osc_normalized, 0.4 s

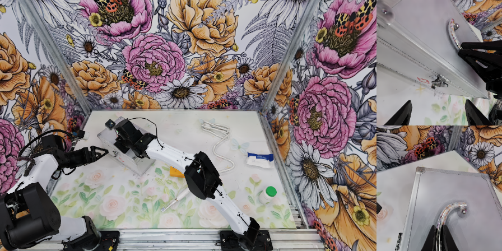R 386 244 175, 52 65 -55, 83 -55 13, 12. L 313 313 160, 56 -62 -55, -18 -74 65, 67. Camera -130 -69 868, 65 -1 -76, 0 -100 1

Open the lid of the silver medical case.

[0.006, -0.005, 0.104, 0.051, 0.071, 0.003, 1.00, 0.054, 0.004, 0.035, -0.378, 0.038, 0.225, -0.49]
